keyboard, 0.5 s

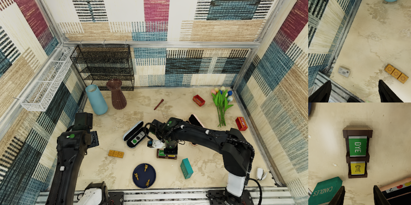R 83 791 324, 10 99 6, 7 -7 99, 44. L -333 667 310, -43 84 34, 87 27 41, 71. Camera 875, -1 77 63, 100 1 0

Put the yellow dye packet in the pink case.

R> d2 f24 k3 l3 x1
